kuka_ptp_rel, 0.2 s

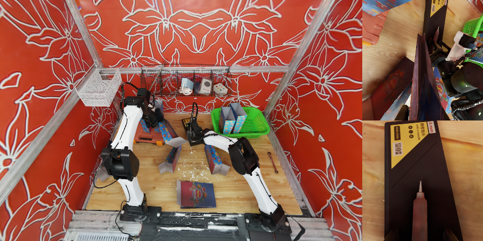R joints 42 139 109 -21 19 22, 491 52 41, 66 14 -74, 20 -98 -1, 48. L joints -3 103 111 -79 25 -31, 384 222 262, 30 -44 -85, 35 -78 53, 27. Camera -151 72 881, 67 6 -74, 7 -100 -2

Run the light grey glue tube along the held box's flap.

R: PTP_REL {A1 -0.09, A2 -0.42, A3 0.56, A4 -0.97, A5 -0.05, A6 -0.08}
R: GRIP(48.4)
L: GRIP(23.8)
